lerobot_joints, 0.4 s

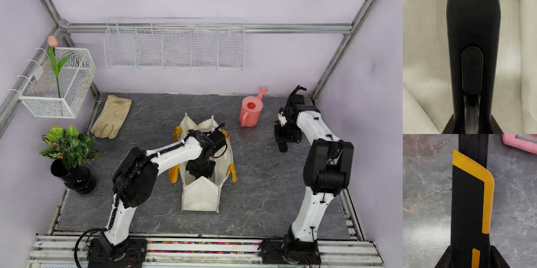R joints -4 117 93 -55 -1 -5, 433 -332 73, 19 0 -98, 1 -100 0, 35. L joints -47 121 94 -64 0 -30, 272 16 48, -3 1 -100, -28 -96 0, 27. Camera -106 6 921, 55 1 -83, 2 -100 0
{"right_j1.pos": -4.1, "right_j2.pos": 117.4, "right_j3.pos": 93.2, "right_j4.pos": -55.5, "right_j5.pos": -1.4, "right_j6.pos": -5.5, "right_grip.pos": 38, "left_j1.pos": -46.8, "left_j2.pos": 120.6, "left_j3.pos": 93.9, "left_j4.pos": -63.7, "left_j5.pos": 0.1, "left_j6.pos": -30.1, "left_grip.pos": 29}

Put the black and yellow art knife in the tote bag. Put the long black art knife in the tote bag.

{"right_j1.pos": -4.1, "right_j2.pos": 117.4, "right_j3.pos": 93.2, "right_j4.pos": -55.5, "right_j5.pos": -1.4, "right_j6.pos": -5.5, "right_grip.pos": 0, "left_j1.pos": -46.7, "left_j2.pos": 120.9, "left_j3.pos": 91.7, "left_j4.pos": -60.9, "left_j5.pos": -0.9, "left_j6.pos": -30.5, "left_grip.pos": 0}
